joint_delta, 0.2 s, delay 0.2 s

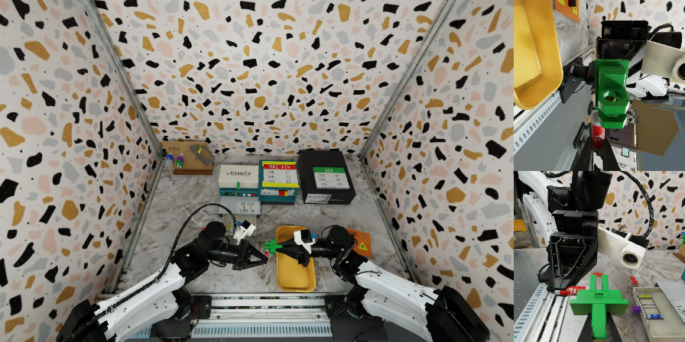R joints 38 57 15 37 -50 -3, 142 -29 209, 4 100 -6, 100 -4 -1, 11. L joints -45 51 26 2 49 -75, 103 24 212, -10 -96 -25, 2 -25 97, 9. Camera -100 59 905, 63 -2 -78, -1 -100 2

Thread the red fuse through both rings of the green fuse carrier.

R499500501500489499493 L523527528504510514493
